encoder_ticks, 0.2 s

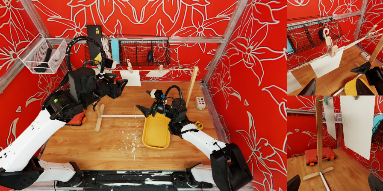R joints 25 74 40 39 -36 -1, 316 -48 309, 48 87 6, 87 -49 7, 96. L joints -44 77 98 -37 -10 -2, 307 52 460, 80 -53 -27, -55 -83 0, 60. Camera -124 -54 871, 64 1 -77, 1 -100 -1
2334,2894,2507,2492,1633,2037,96,1550,2921,3161,1621,1939,2025,60

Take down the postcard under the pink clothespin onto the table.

2336,2898,2520,2502,1624,2044,96,1545,2922,3173,1616,1941,2030,60
